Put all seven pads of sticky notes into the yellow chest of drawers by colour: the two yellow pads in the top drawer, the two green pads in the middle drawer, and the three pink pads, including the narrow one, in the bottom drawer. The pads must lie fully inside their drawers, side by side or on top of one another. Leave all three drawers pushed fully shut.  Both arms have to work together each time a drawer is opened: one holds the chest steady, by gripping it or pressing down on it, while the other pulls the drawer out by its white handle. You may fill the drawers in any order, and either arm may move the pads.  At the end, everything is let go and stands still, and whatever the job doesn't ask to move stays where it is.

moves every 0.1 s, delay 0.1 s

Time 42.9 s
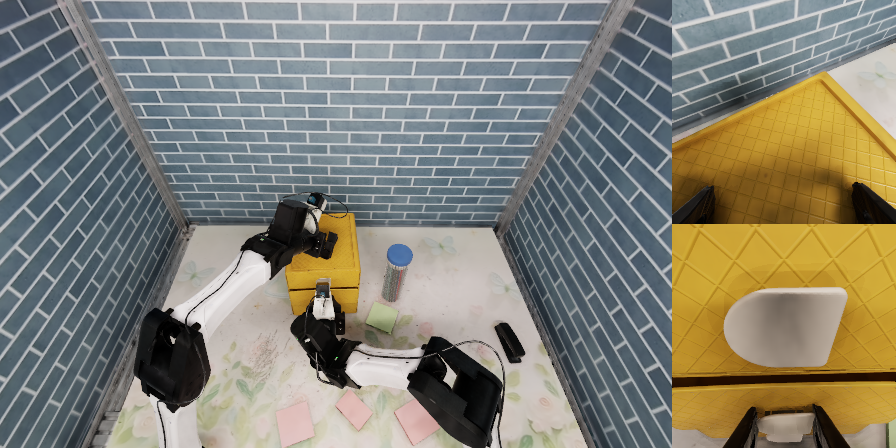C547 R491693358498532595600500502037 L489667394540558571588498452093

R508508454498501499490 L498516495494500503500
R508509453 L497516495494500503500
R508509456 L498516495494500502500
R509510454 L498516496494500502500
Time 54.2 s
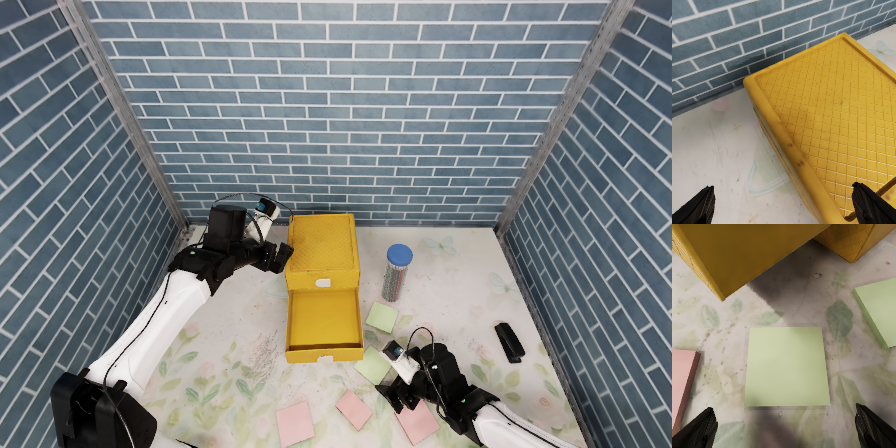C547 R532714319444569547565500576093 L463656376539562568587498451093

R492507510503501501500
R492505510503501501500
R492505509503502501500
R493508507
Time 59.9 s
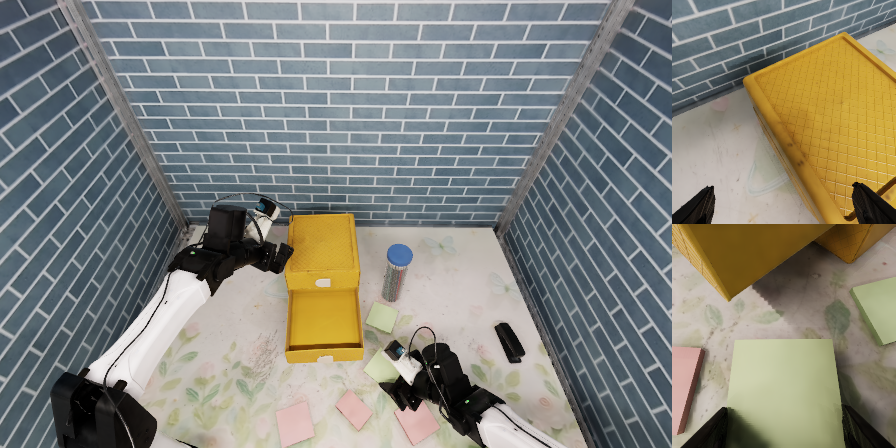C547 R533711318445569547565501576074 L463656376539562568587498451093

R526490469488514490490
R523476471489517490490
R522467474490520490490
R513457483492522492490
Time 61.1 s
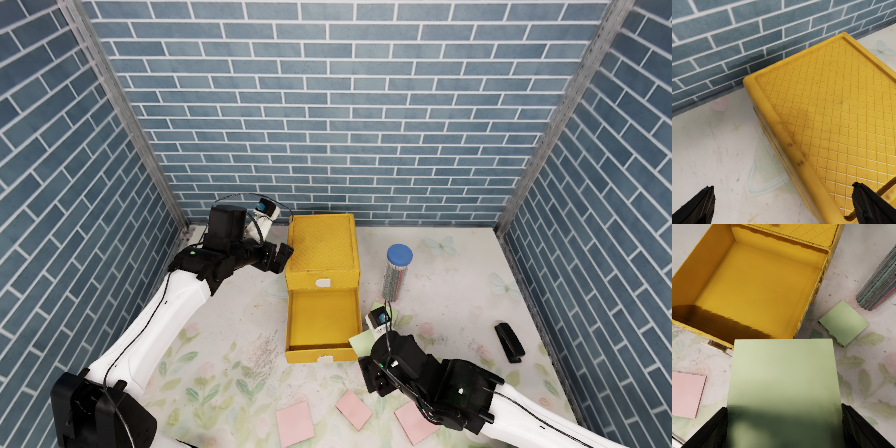C547 R519673316470575559591503542074 L463656376539562568587498451093

R480501521501515498490
R472502524500516498490
R470506526500516498490
R472508526500516498490
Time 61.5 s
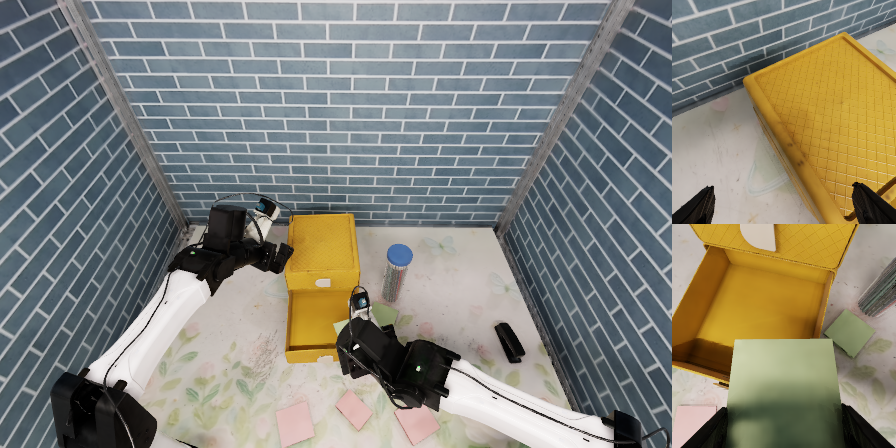C547 R509673324477575562595504531074 L463656376539562568587498451093

R474510525500516497490
R486508517501512497490
R489513517501511497490
R489517519501511497490
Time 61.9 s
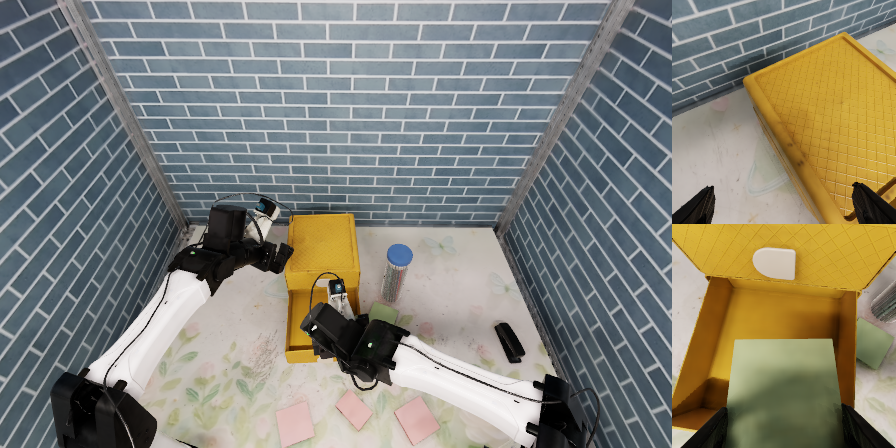C547 R499675332484576563598505519074 L463656376539562568587498451093

R481521525501512497490
R487519521501510496490
R494524521501509497490
R498525524501508497490
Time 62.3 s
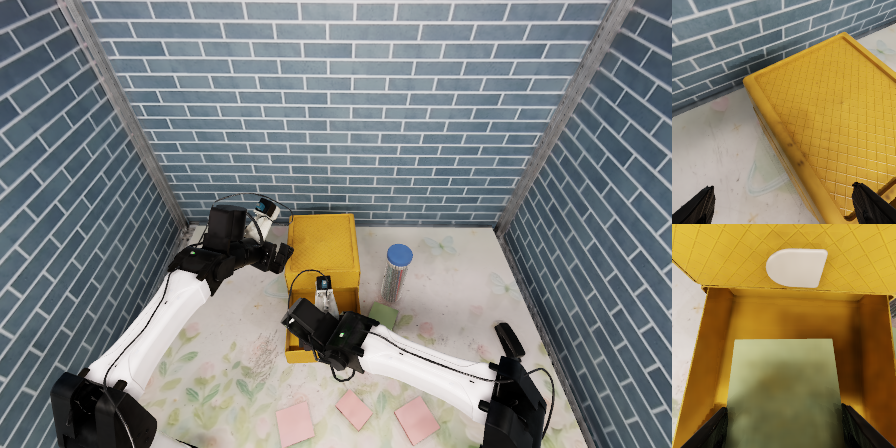C547 R491681337488577562599505512074 L463656376539562568587498451093

R499524524502508497490
R501527524502507497490
R504526519502506497490
R507526513502505497490
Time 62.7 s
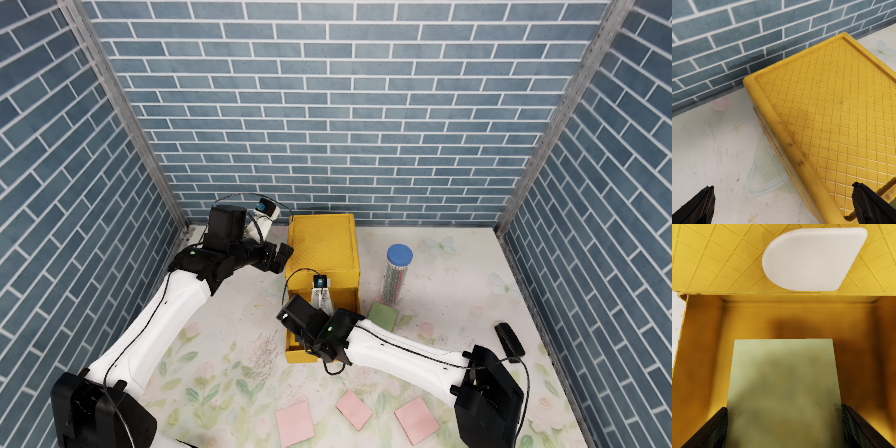C547 R489688343491578562600505508074 L463656376539562568587498451093

R510530508501504495490
R513529503500504493514
R515525501499503492514
R514518502500503493510
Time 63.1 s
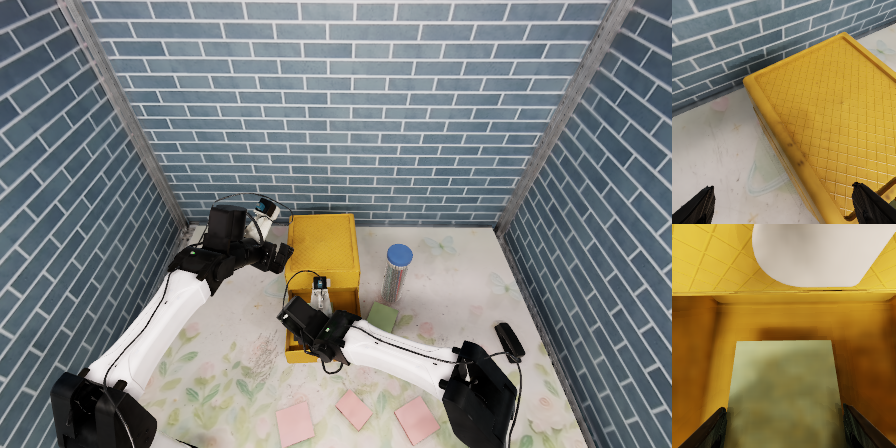C547 R488693345491577563600506507081 L463656376539562568587498451093

R515515501500503494500
R515515501500503493500
R515514501500503493500
R517506500499502492500
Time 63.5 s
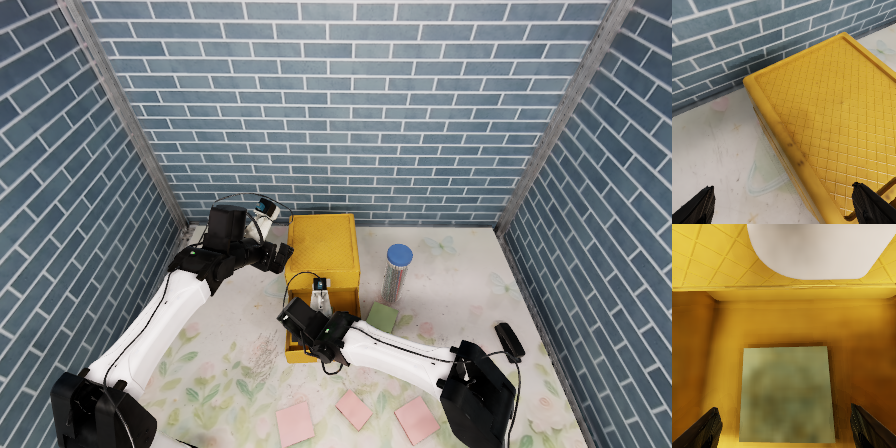C547 R488694345491577563600506507087 L463656376539562568587498451093

R519499498498501490500
R517484497498497490500
R511467498499493492500
R511453501501485495500
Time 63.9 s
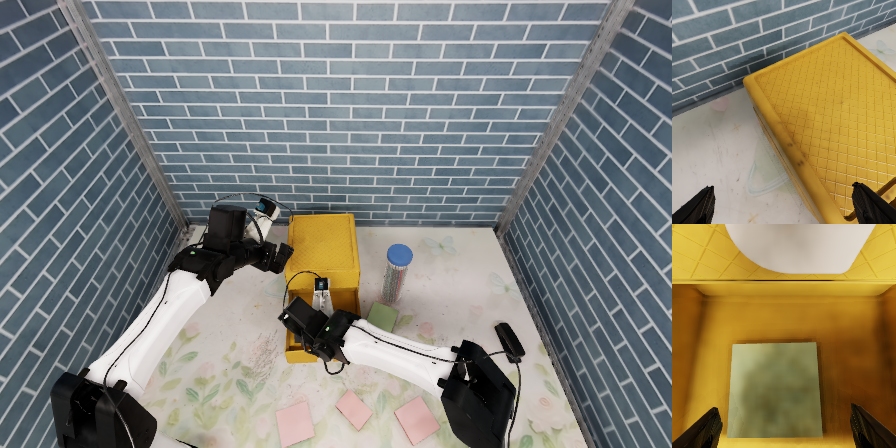C547 R490693344494579561600502507087 L463656376539562568587498451093

R515446502501479497500
R528451503501475498507
R535459504501472499507
R528479499500476498500
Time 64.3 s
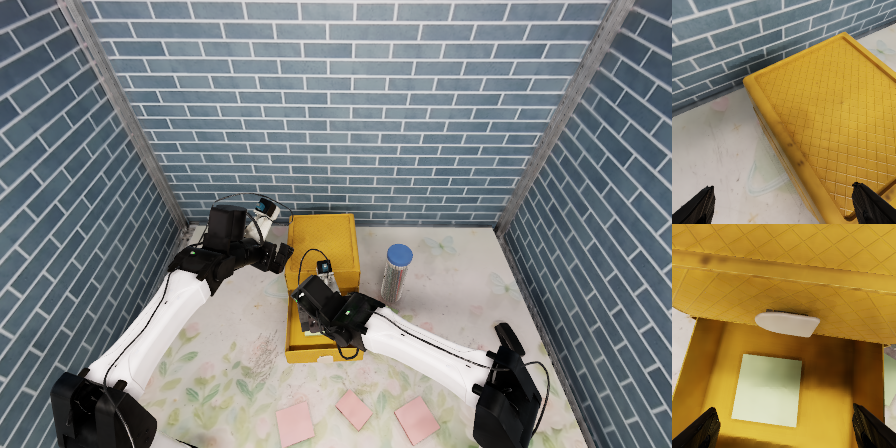C547 R495677347484577562597502523091 L463656376539562568587498451093

R528494497499476496500
R527501496499475497500
R529503495499475497500
R535499498502475499500
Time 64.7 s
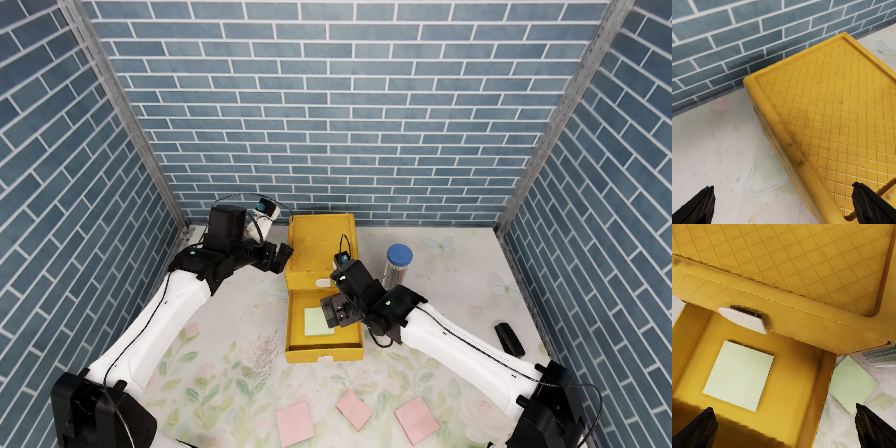C547 R507675348475579556592500540093 L463656376539562568587498451093

R533497499503474501500
R530500497503474501500
R527507499504474501500
R525514498505473501500
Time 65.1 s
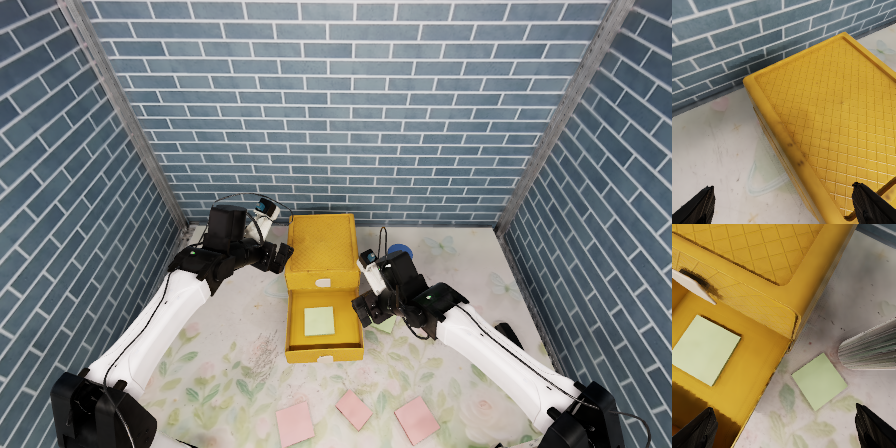C547 R521675350466578552584500555093 L463656376539562568587498451093

R520516497505475501500
R518519497504477501500
R514521497505478502500
R516527497504479502500
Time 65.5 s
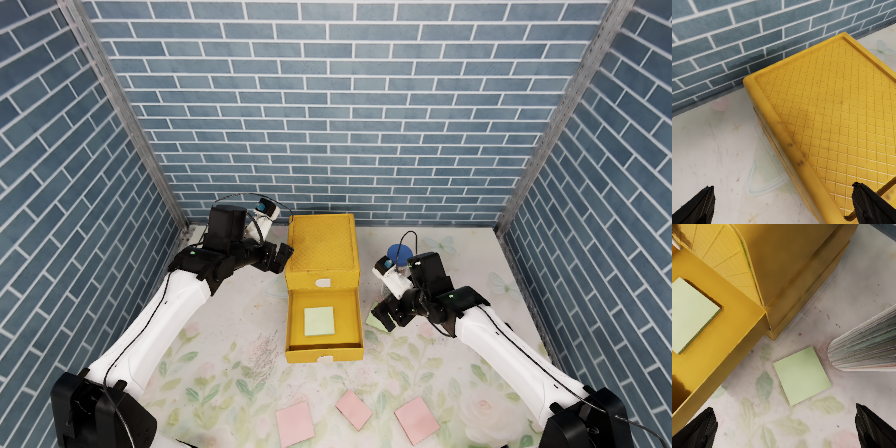C547 R532682351458578546573499568093 L463656376539562568587498451093

R509520496503483501500
R507523497502483501500
R506530498501483502500
R512542498499483501500
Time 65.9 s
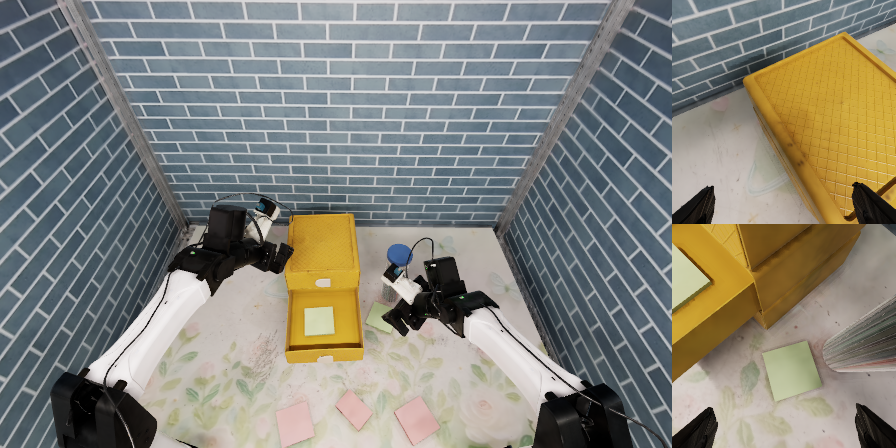C547 R537689352452577543564496577093 L463656376539562568587498451093

R510537496498486501500
R504530497499485502500
R500523498501485503500
R501524499500486503500
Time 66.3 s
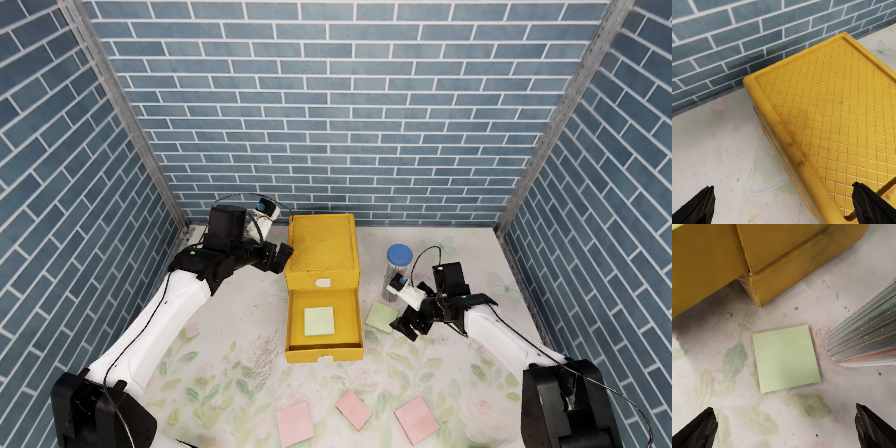C547 R542700353449578537556497583093 L463656376539562568587498451093

R501523498499488503500
R499519496499489503500
R498514496499491503500
R497510497499492503500
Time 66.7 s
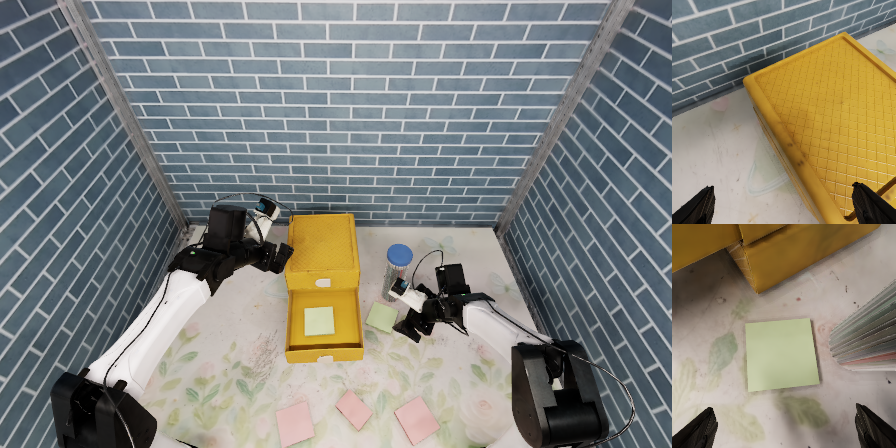C547 R544706355447578533549497587093 L463656376539562568587498451093

R497510497498493503500
R498509498498494503500
R498508499498494503500
R498506500498495503500
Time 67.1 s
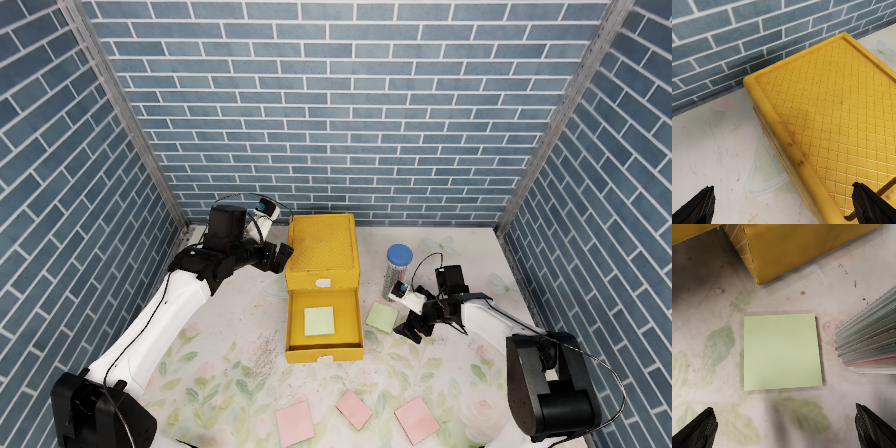C547 R545710355446578530546497589093 L463656376539562568587498451093

R497504498498495504500
R496502496498496504500
R496500495498497504500
R495500495498497503500
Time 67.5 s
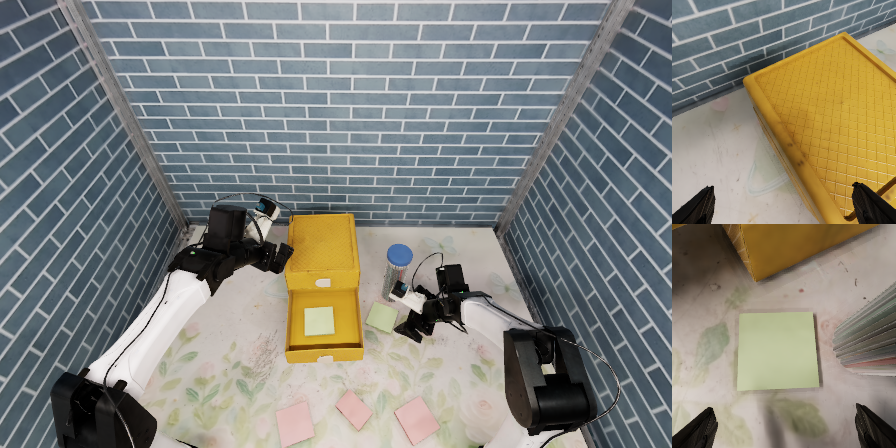C547 R545711356445578530544497590093 L463656376539562568587498451093

R496500495498497503500
R496500495498497503500
R496501495498497503500
R498501495498498502500
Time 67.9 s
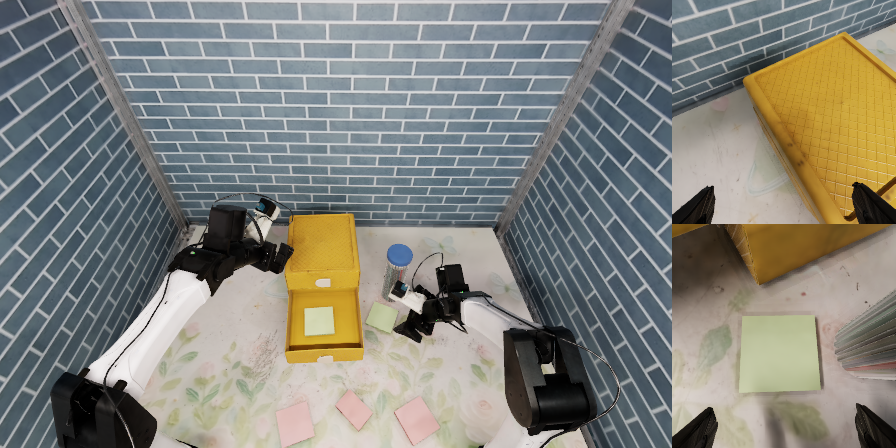C547 R545710356443577529543498590093 L463656376539562568587498451093

R499501496
R500501498
hold
hold
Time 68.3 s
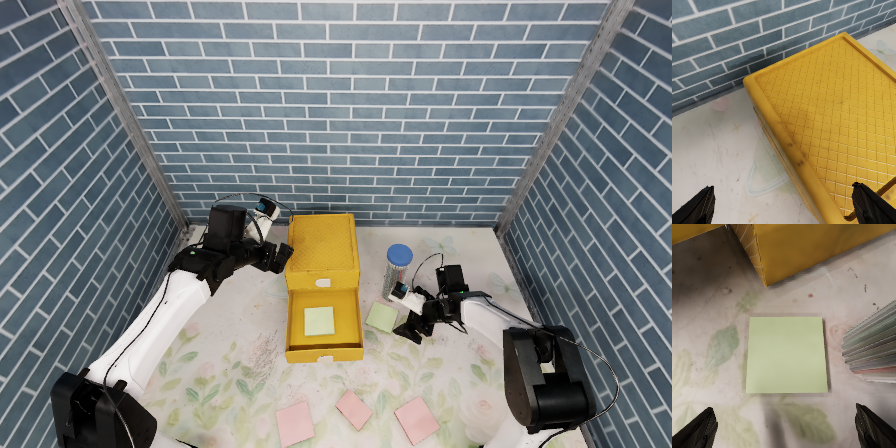C547 R544711355442577527542500591093 L463656376539562568587498451093

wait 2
R497507504
R493514507502501500500
R493513507
R492514507
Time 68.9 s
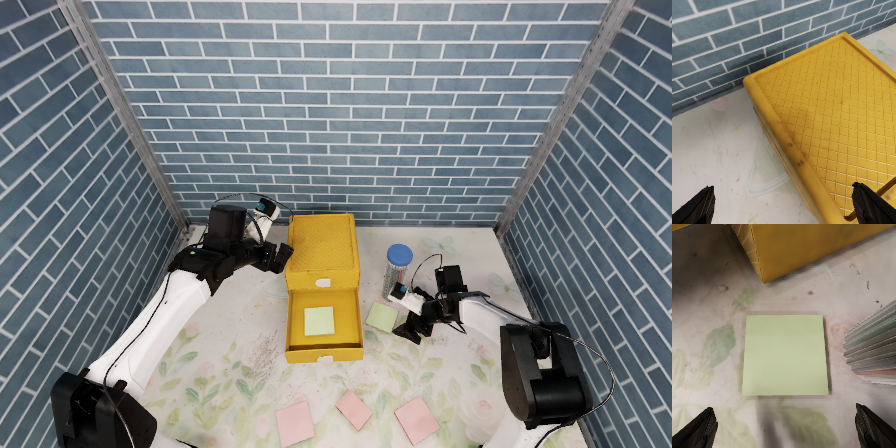C547 R544713356442577527542500591093 L463656376539562568587498451093

R491514504
R490517501
R490518498
R493513498
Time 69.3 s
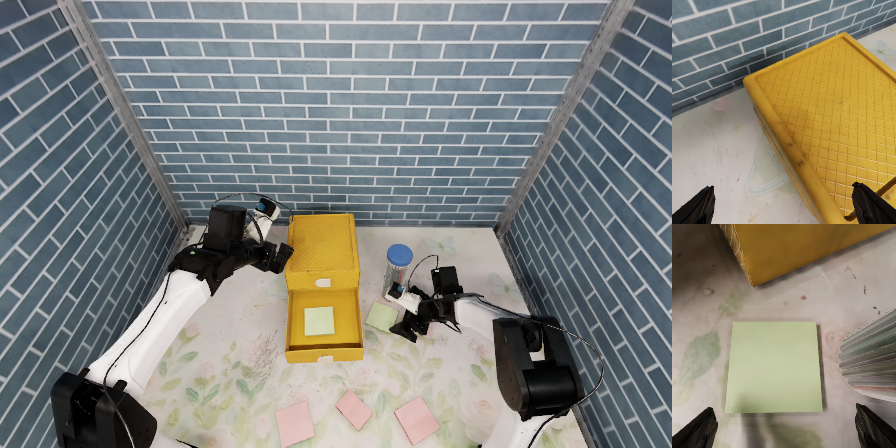C547 R542716358441575529542498591093 L463656376539562568587498451093

R495512498
R495512498
R495514497498501498500
R494516495497501498500
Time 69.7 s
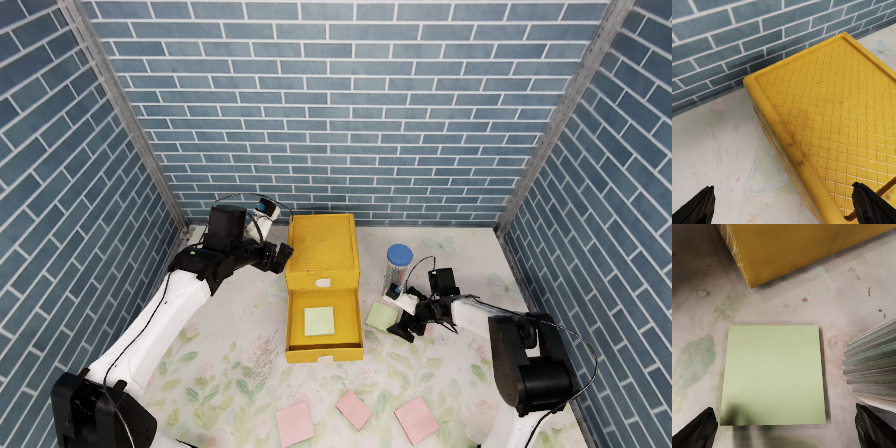C547 R541718359440575529542498591093 L463656376539562568587498451093

R495514496498501498500
R496510497
R497507497
R498507496499502498500
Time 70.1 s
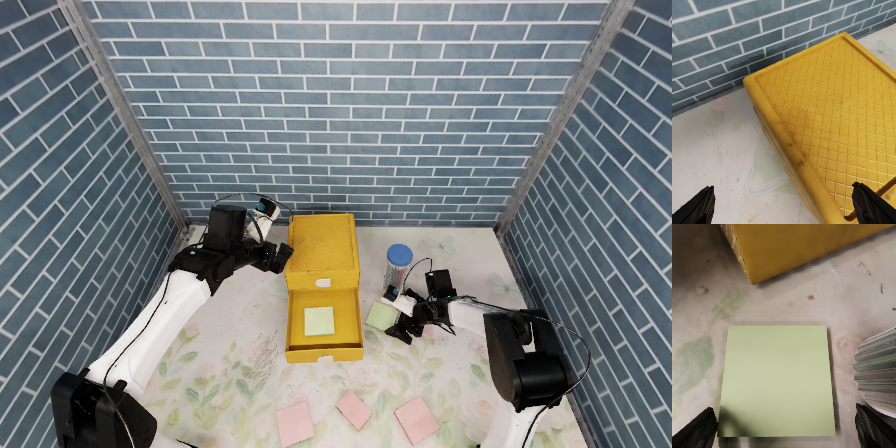C547 R540720359440575528541499591093 L463656376539562568587498451093

R498507495498502498500
R499507495498502498500
R499506496
R500504498
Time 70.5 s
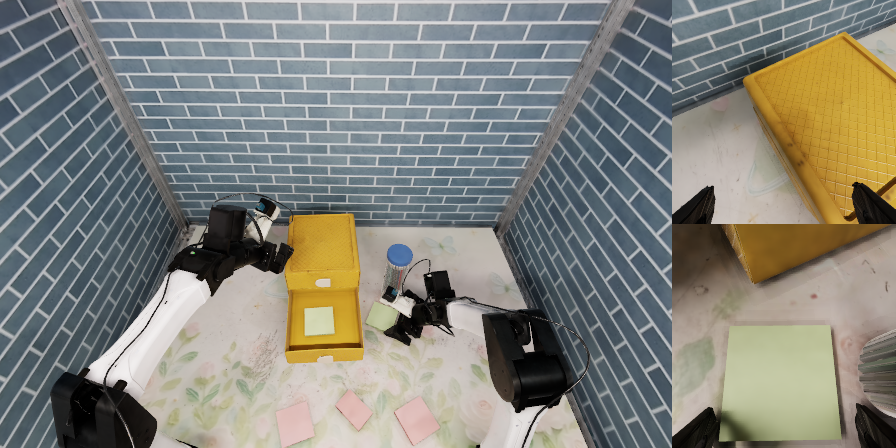C547 R539721358441576528542499591093 L463656376539562568587498451093

hold
hold
hold
hold
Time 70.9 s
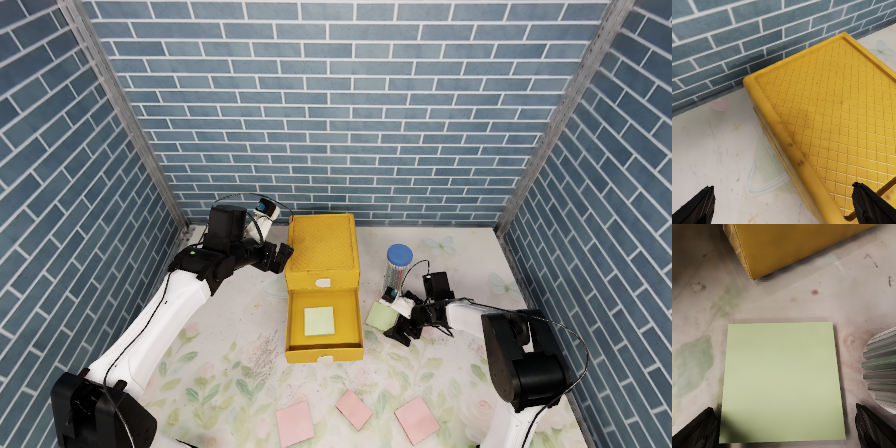C547 R539722358442576528543500590093 L463656376539562568587498451093

hold
R500500499500499500472
R500500499500500500472
R500500500500499500485
R500500499500499500490
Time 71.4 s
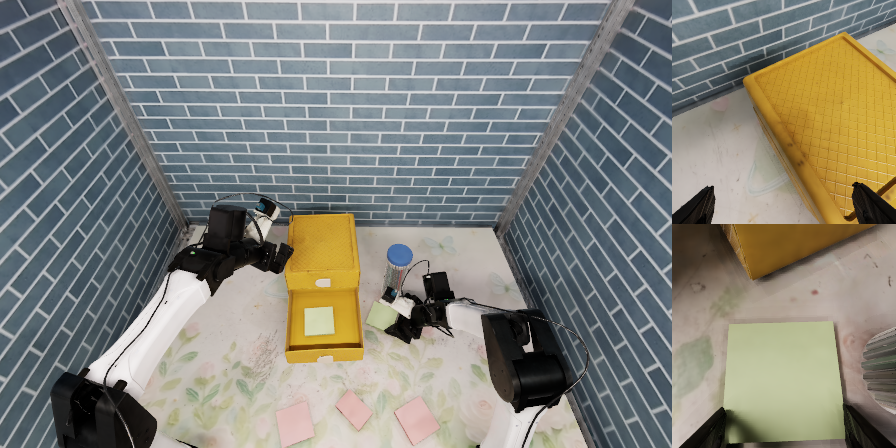C547 R539722358442576528543500590076 L463656376539562568587498451093

R500500500500499500490
R500500500500500500490
R505490495499499500490
R510479490498499500490
R515467490
R518456491501499500490
R515460499503500501490
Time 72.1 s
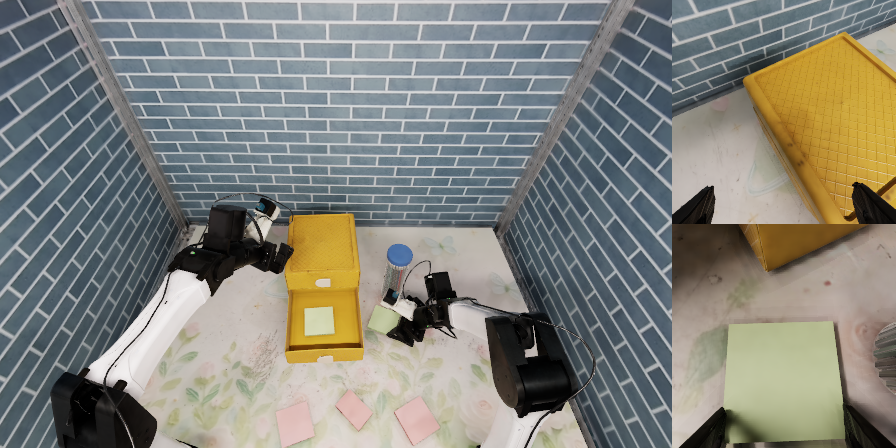C547 R541719354443578524542503591076 L463656376539562568587498451093

R508469503504500502490
R502480503503499503490
R500485503503499503490
R500484504504499503490
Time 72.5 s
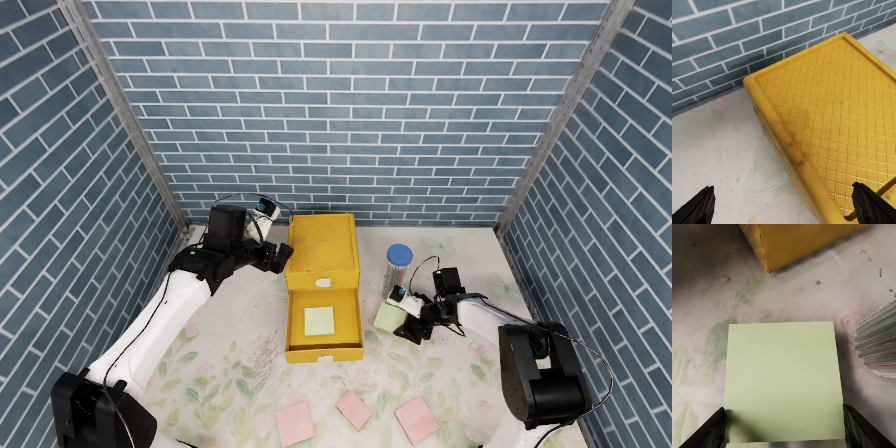C547 R544714353444579525543502590076 L463656376539562568587498451093

R500484506504499503490
R500484506504499503490
R499486506504500502490
R499491504503500501490
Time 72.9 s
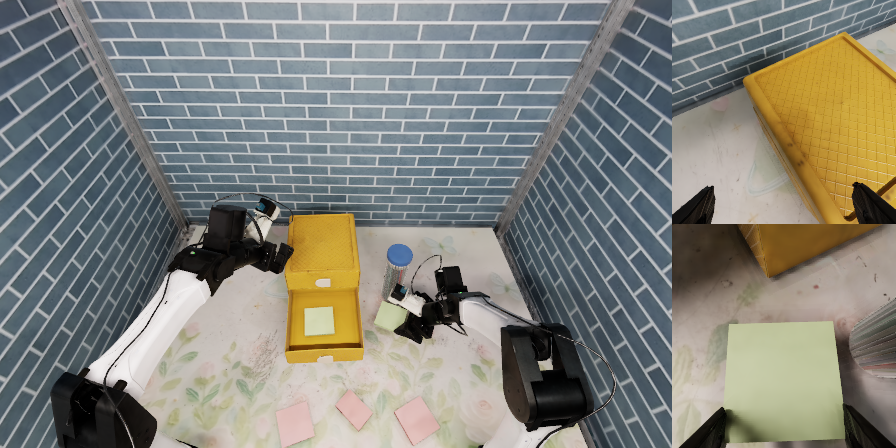C547 R544712354442578525542502591076 L463656376539562568587498451093

R499496501
hold
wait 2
R500493490497507499490 L512500507499504500500
R500486480494514497490 L524500514498507500500
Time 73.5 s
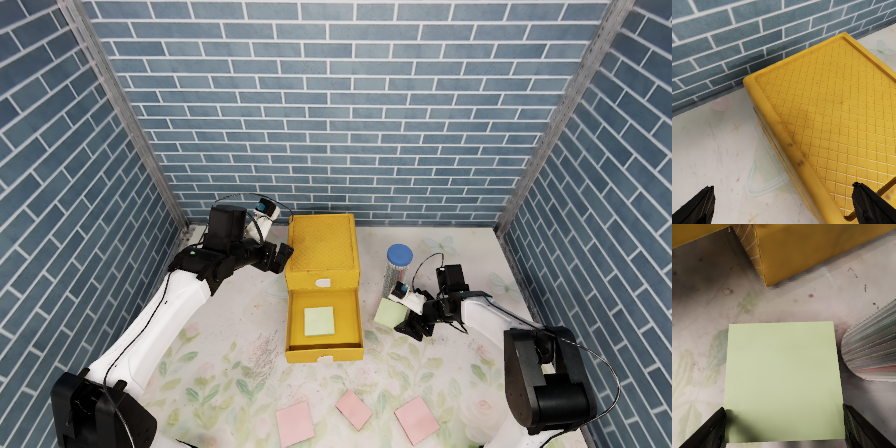C547 R544710354442577527542500591076 L463656376539562568587498451093

R500476474493519496490 L533500522498510500500
R500473471492521495490 L540503521498513501500
R502476472491522495490 L540504519498514501500
R505478476490524495490 L539504518498514500500
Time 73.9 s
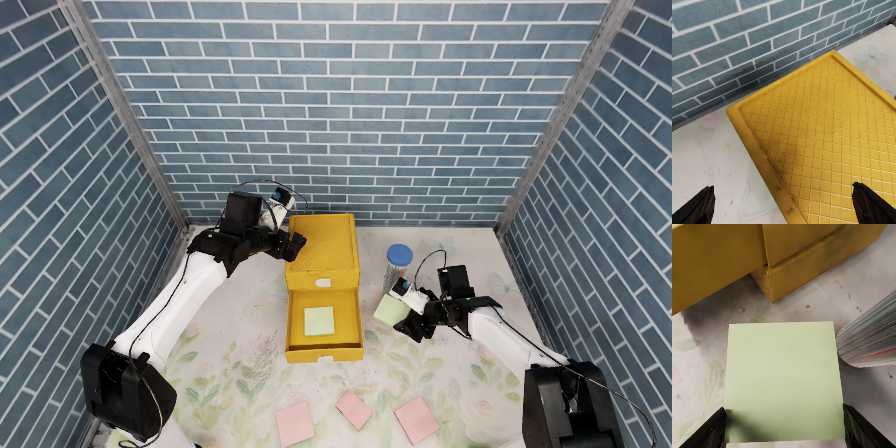C547 R542698349446576535554499584076 L472655384543562565584499445093

R507478479490525495490 L538505517498513500500
R507482484491524495490 L532507513498512500500
R502476489494526495490 L527509509498510500500
R496471493496528496490 L523510507498509500500
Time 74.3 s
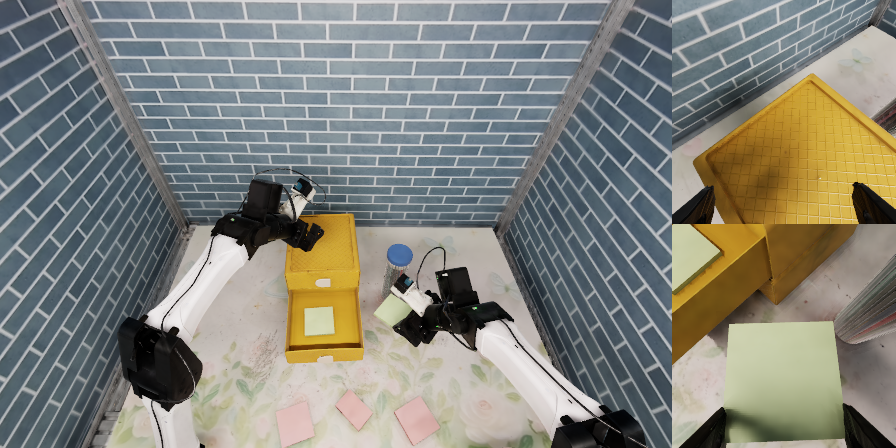C547 R541688343455580540569502573076 L482655391550562561578499437093

R496477496498524496490 L518507505498507500500
R490480497499525497490 L513505501498506500500
R485484496499527497490 L508505497498505500500
R484487497499523497490 L506504495498504500500
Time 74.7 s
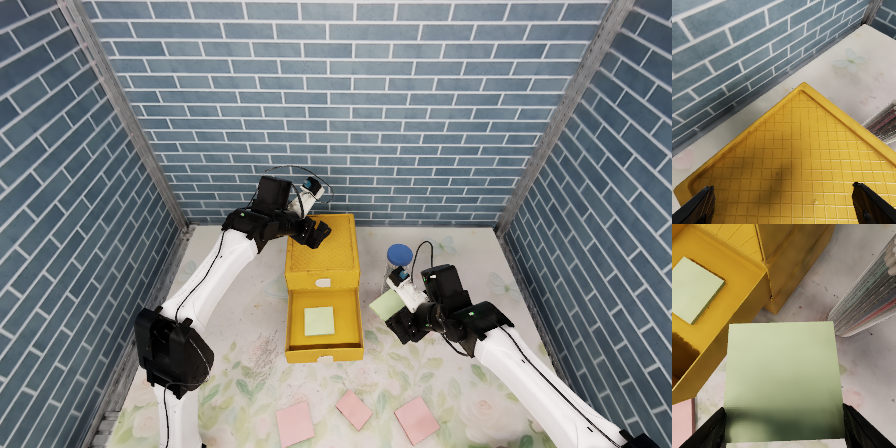C547 R536679340464581546580502559076 L487657394552563558575500434093

R481488499500524498490 L505504496498503499500
R480493501500525497490 L505504497498503499500
R478498501500524497490 L505504497499503499500
R473501499500523497490 L505503497499503500500
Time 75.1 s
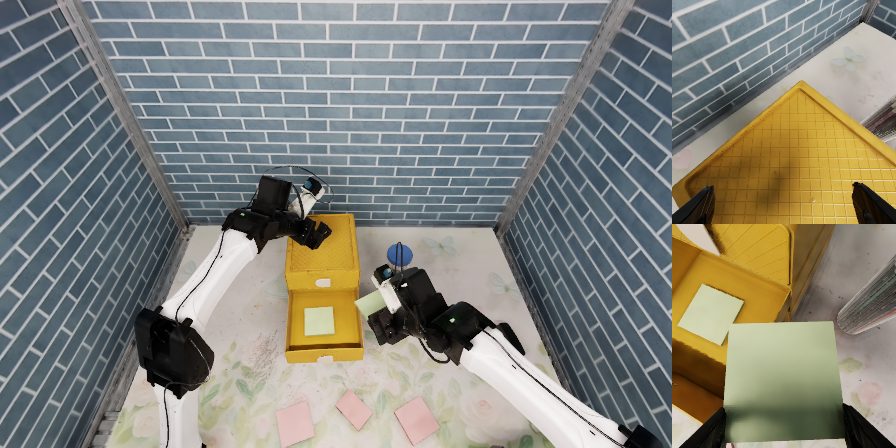C547 R525673337470581550588503547076 L487657393552563557574499433093

R474502501501525498490 L504503498
R473501502502524498490 L502503499
R471505504503523498490 L501502500
R471509505503523498490
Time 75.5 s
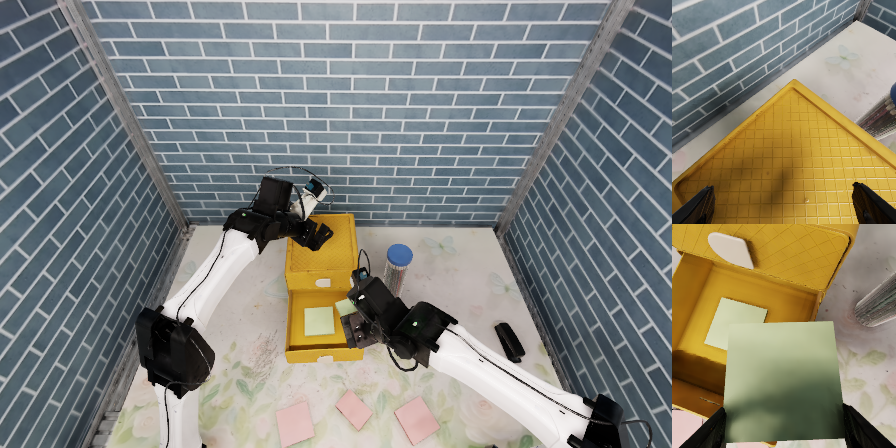C547 R512673334477582552594504534076 L488658392554563555573498431093

R468512506504523499490
R469518510504521499490
R471522515505520499490
R475524518506518499490
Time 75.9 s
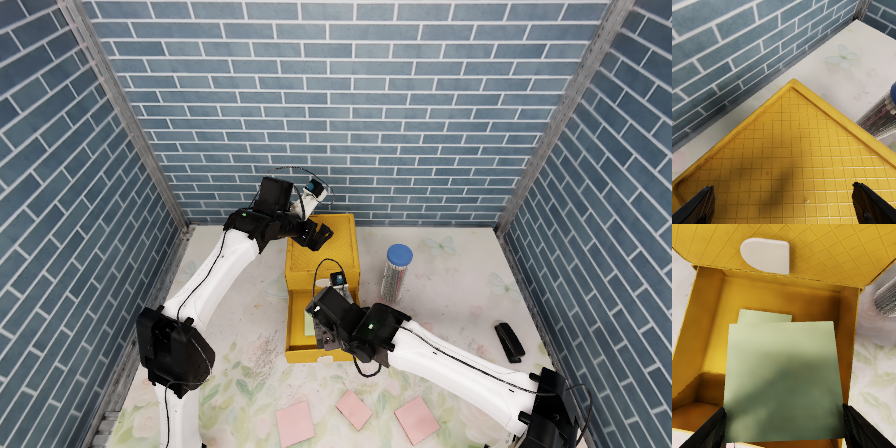C547 R499676334484583554598505520076 L488658393554564555573498431093

R480528524506515498490
R484530528507513498490
R490523526507510498490
R494521524507509499490
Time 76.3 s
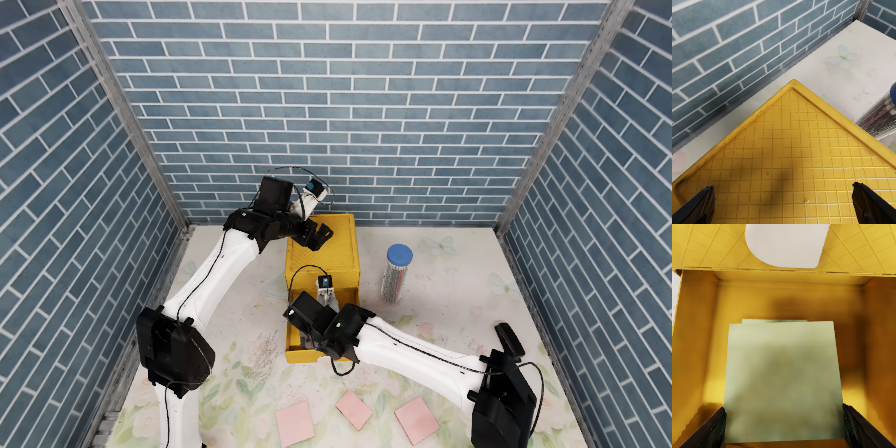C547 R492686338491583555599504511076 L488657393554563555573499431093

R497519523507508499490
R501522520507507498490
R506528517506506496490
R509526512505506495514
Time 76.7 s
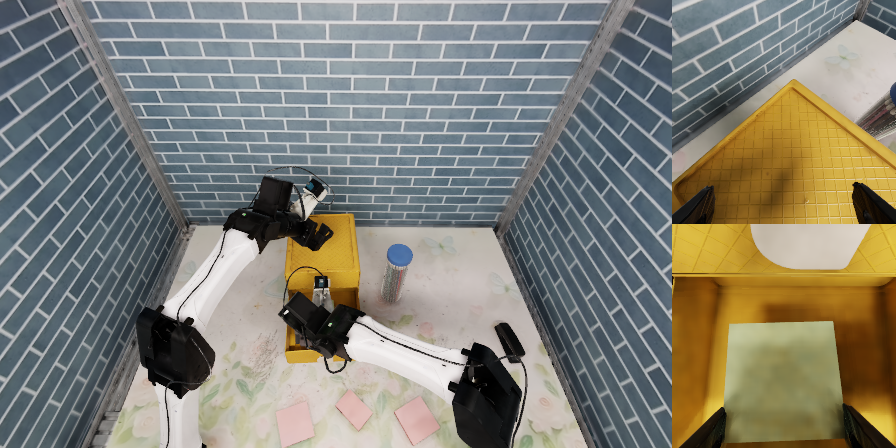C547 R489690341490582556599506508076 L488657393554563555573499431093

R511522509504505494512
R510516509504505494509
R510514509504505494500
R511514509504505494500
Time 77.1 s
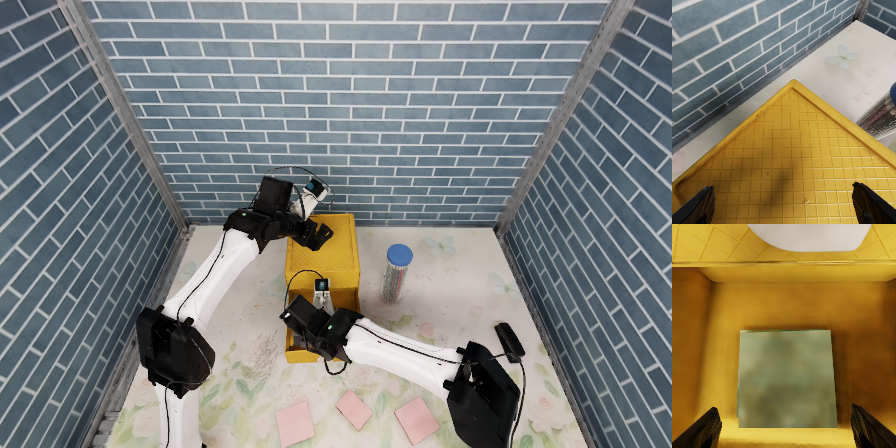C547 R489693341490582556599506508087 L488657393554563555573499431093

R511514508504505494500
R514507506503505492500
R517500504502505490500
R516486499502504491500
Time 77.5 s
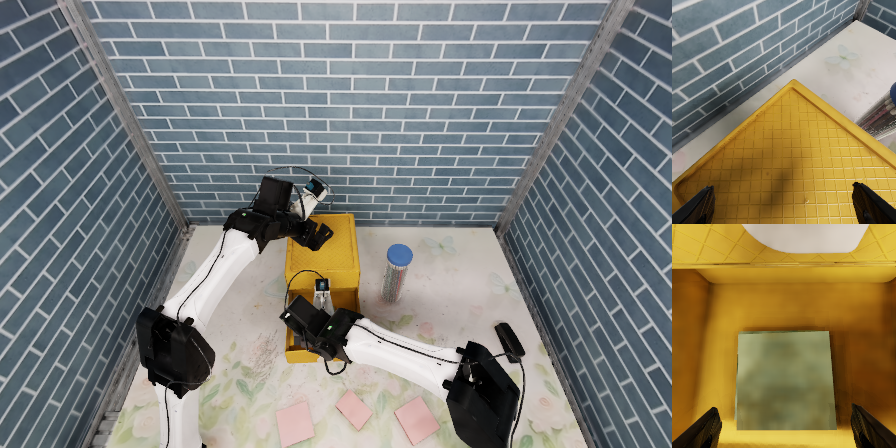C547 R490693342491582557600506508087 L488657393554563555573499431093

R513471495504503493500
R509464487506502496461
R509459479507500497461
R506460477507499499480
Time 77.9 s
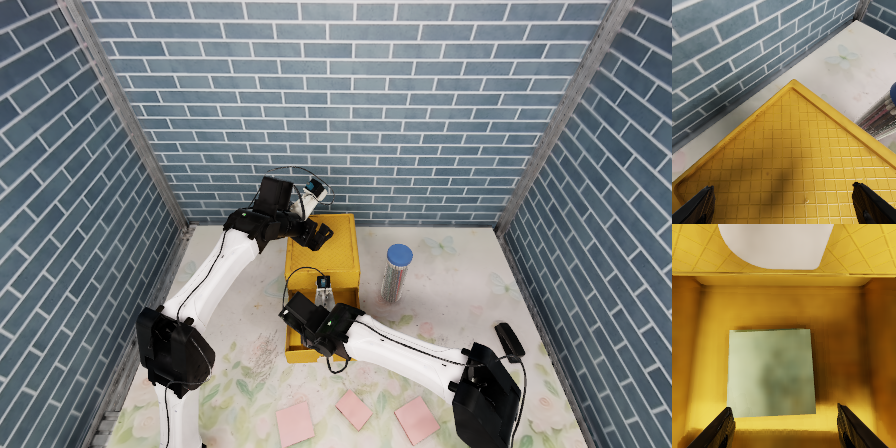C547 R492688340496583556600500507059 L488657393554563555573499431093

R505462472508498500460
R506469469509497501460
R507476468508497500471
R508489464507496499492
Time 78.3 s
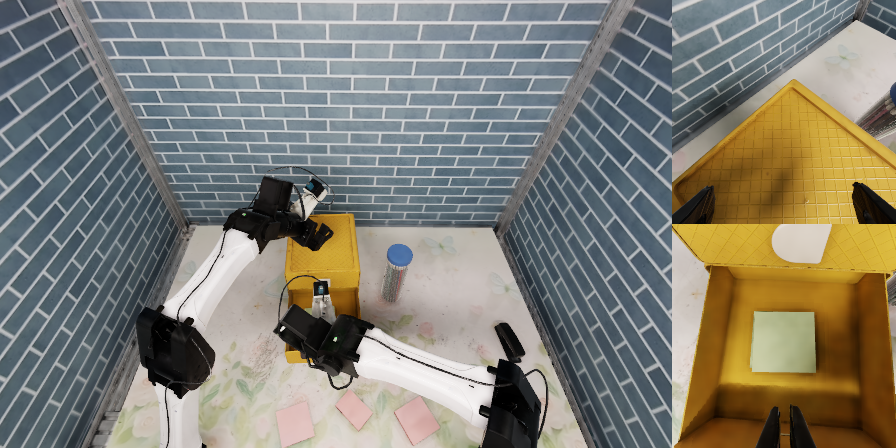C547 R491678330490580559599503513004 L488657393554563555573499431093

R508498464507496499500
R509503471506497499500
R505510475506497500500
R502514481506497502500
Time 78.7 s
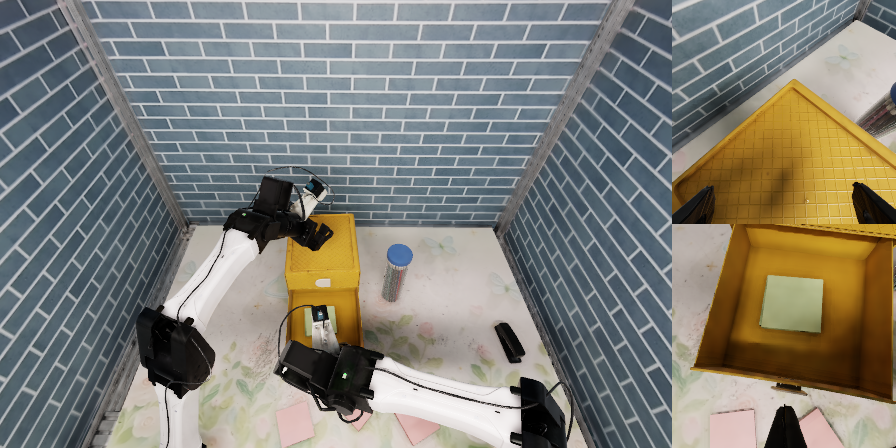C547 R492679317486579559598502521000 L488657393554563556573499431093

R501514485506498502500
R499515491506498502500
R497511498506499503500
R499511501506499503500
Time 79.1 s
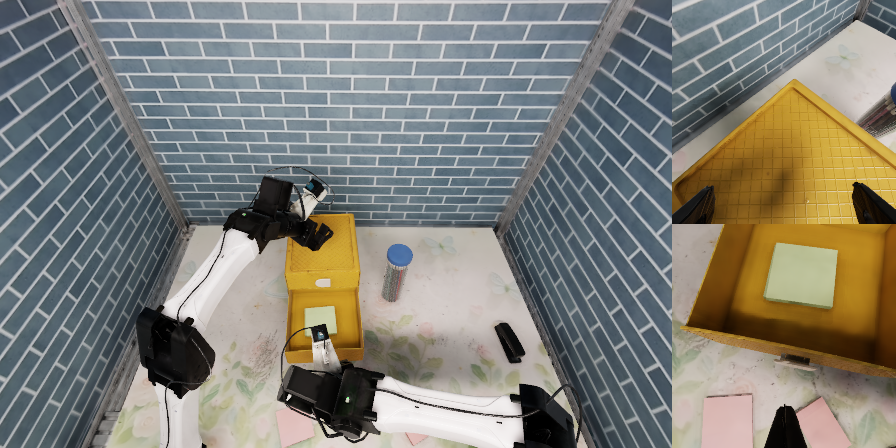C547 R493686311483579559597501526000 L488657393554563556573499431093

R498509501506499502500
R498505501506498502500
R498502501505498501500
R500503502505498500500
